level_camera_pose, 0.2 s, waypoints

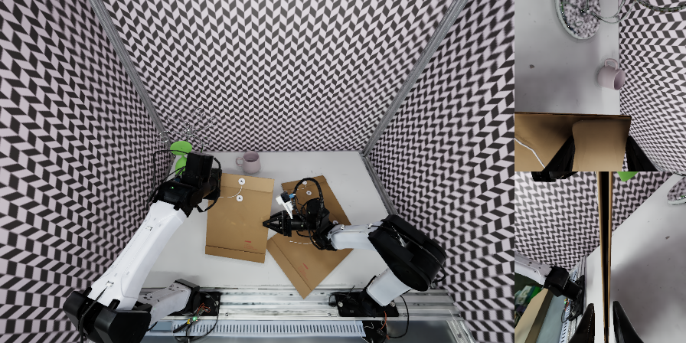R 29 653 280, -99 11 4, 10 67 73, 17. L -152 536 395, 9 70 71, 10 -72 69, 47. Camera 798, -1 78 63, 100 1 0
R507663320401511504510567573017 L462634349509570571510428569047

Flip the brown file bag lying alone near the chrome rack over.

R507662321401510507512566574000 L462634349509570571510428569040
